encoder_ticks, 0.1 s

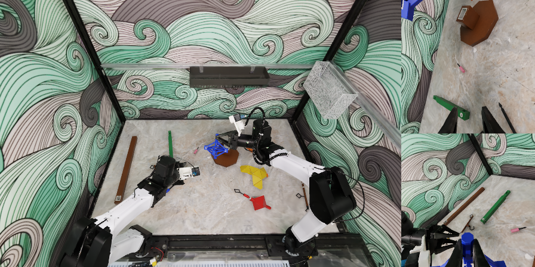R joints 22 95 63 18 -49 25, 380 -14 255, 32 93 -16, 75 -35 -57, 13. L joints -26 65 30 1 4 60, 302 139 133, 71 -44 -55, -68 -22 -70, 31. Camera -135 75 876, 65 -1 -76, -1 -100 1
2299,3134,2762,2255,1496,2330,13,1748,2786,2392,2056,2097,2726,31

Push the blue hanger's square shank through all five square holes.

2292,3148,2752,2289,1552,2409,0,1813,2796,2403,1958,2145,2698,32
